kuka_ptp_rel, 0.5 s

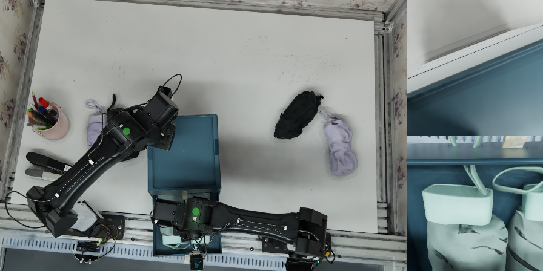R joints 85 94 85 -79 -1 -101, 18 -8 159, 0 3 -100, -11 99 4, 62. L joints -41 87 92 -77 0 -29, 239 94 236, 26 -21 -94, -23 -96 15, 4. Camera -83 -37 1455, 26 2 -97, 8 -100 0

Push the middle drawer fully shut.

R: PTP_REL {A1 20.34, A2 6.33, A3 7.30, A4 -2.97, A5 12.51, A6 20.30}
R: GRIP(62.5)
L: PTP_REL {A1 -0.11, A2 -0.22, A3 -0.27, A4 0.27, A5 -0.21, A6 -0.05}
L: GRIP(3.3)
